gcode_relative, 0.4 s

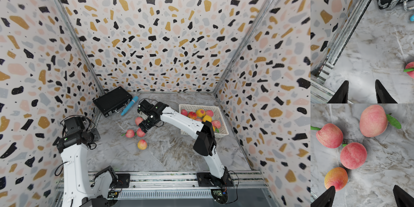R 293 103 131, 12 26 -96, 71 -70 -10, 90. L 199 421 175, 42 24 -87, 51 -86 1, 40. Camera -57 65 790, 64 -2 -77, -1 -100 2

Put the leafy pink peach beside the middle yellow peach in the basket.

T1 G91 G1 X-1.6 Y14.8 Z-5.3 A0.1 B-0.1 C-0.5 S90.4
T2 G91 G1 X0.0 Y0.0 Z0.0 A0.0 B0.0 C0.0 S40.1
